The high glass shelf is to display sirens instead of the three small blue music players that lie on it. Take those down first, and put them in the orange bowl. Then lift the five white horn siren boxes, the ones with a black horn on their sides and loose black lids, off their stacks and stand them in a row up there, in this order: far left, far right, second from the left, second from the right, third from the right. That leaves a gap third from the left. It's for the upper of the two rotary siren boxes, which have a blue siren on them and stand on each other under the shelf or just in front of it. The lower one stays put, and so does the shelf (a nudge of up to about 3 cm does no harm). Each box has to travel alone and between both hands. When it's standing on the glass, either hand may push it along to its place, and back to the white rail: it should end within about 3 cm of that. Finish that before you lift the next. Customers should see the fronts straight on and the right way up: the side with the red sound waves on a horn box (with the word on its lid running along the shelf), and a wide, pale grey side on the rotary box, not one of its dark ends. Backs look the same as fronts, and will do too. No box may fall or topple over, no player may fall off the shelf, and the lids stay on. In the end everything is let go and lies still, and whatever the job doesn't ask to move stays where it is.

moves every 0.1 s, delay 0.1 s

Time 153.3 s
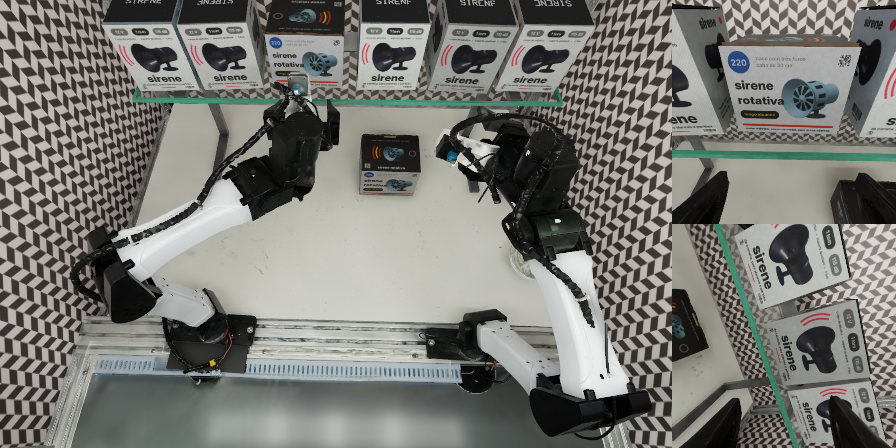C563 R559630368475519595531409527058 L484634385502516599600501498088

hold
hold
hold
hold
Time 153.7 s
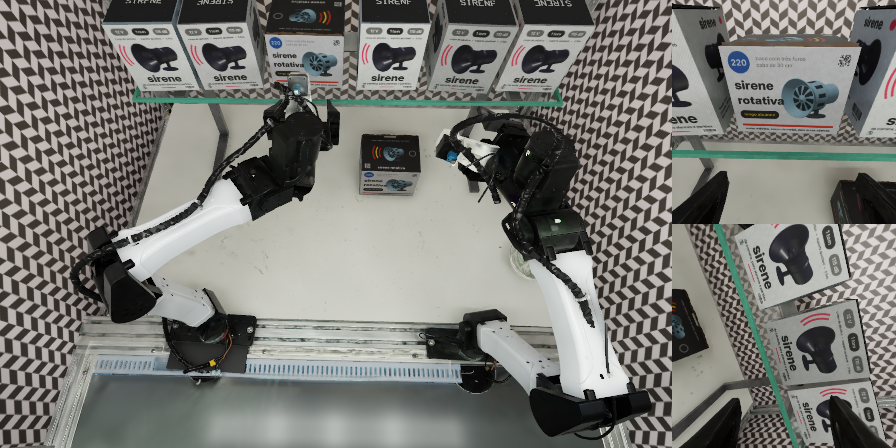C563 R559630368475519595531409527058 L484634385502516599600501498088

hold
hold
hold
hold
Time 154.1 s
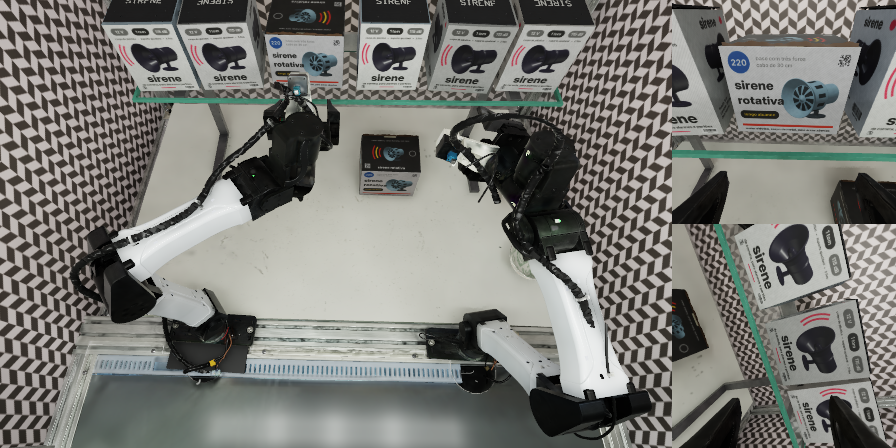C563 R559630368475519595531409527058 L484634385502516599600501498088

done
